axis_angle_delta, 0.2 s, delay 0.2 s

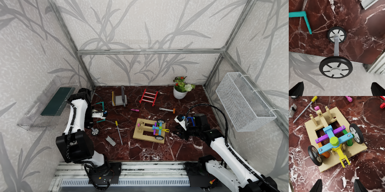R 204 -152 141, 35 69 -63, 80 -57 -19, 42. L 249 418 188, -3 24 -97, -98 -21 -2, 92. Camera -119 46 888, 64 1 -77, 0 -100 -1

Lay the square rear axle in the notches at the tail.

right position: 1.1 -6.0 1.7; rotation: 0.04 0.59 -0.80 38.2; gripper: 4.1
left position: 0.1 0.4 -0.1; rotation: 0.28 0.39 -0.87 3.6; gripper: 9.3
